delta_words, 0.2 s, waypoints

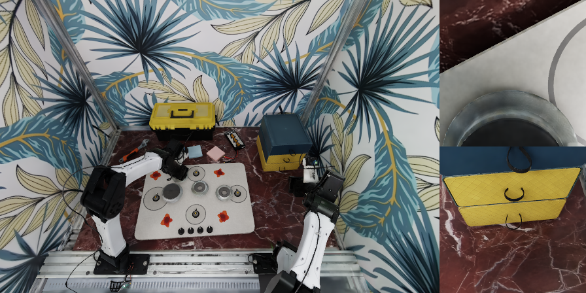R 327 681 379, 2 61 79, 100 -1 -1, 75. L -192 840 493, 11 96 26, 91 1 -42, 63. Camera 888, 1 78 62, 100 -1 0

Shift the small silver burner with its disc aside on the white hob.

R open 1 L right 7 up 1 away 8 tipaway 3 tipright 1 close 7
